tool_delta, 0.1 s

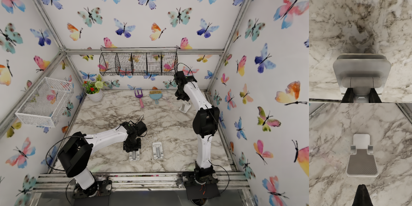R 215 685 616, 26 90 34, 79 0 -61, 0. L -126 817 300, 0 100 -2, 99 0 10, 21. Camera 875, 0 77 64, 100 0 0

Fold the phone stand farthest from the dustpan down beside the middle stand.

L501501499499501500490
